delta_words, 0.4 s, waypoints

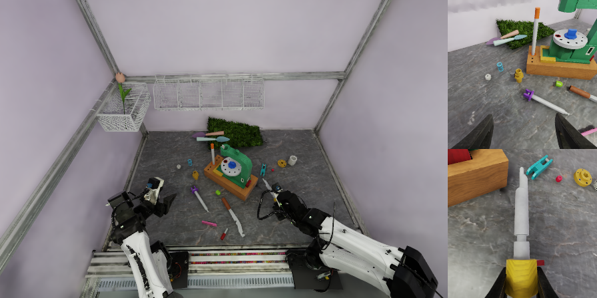R 250 811 340, -10 75 66, 90 -22 38, 27. L -233 689 330, 43 43 79, 88 0 -48, 64. Camera 888, 0 78 63, 100 0 0

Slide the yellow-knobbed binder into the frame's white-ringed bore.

R left 6 up 52 away 47 tipaway 11 ccw 18 tipright 10 close 27 L right 0 tipaway 0 open 1
